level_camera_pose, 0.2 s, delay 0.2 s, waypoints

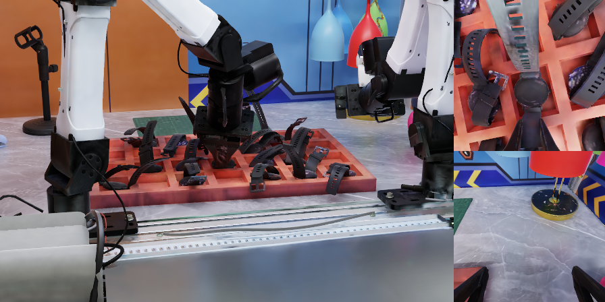R 289 389 1545, -5 40 92, 100 -4 7, 96. L -8 420 1293, -4 89 46, 99 8 -8, 20. Camera 471, 0 30 95, 100 0 0
R572597636495540592600496507096 L498605573496589546599508492020

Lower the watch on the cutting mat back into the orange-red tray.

L498605573496589545599508492046
